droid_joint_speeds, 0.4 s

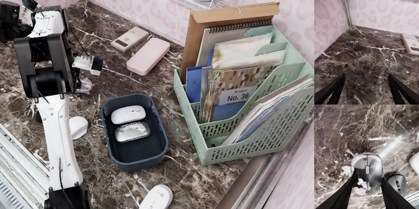R joints 54 141 129 -81 3 101, 284 62 49, 0 -8 -100, -74 -67 5, 56. L joints 5 89 26 34 -6 -8, 389 354 76, 86 17 -48, 23 -97 7, 89. Camera -39 -567 691, 51 41 -75, 64 -77 1

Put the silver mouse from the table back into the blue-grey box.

[-0.17, -0.62, -0.72, 0.10, 0.03, -0.28, 0.49, 0.00, 0.00, 0.00, 0.00, 0.00, 0.00, 0.00]
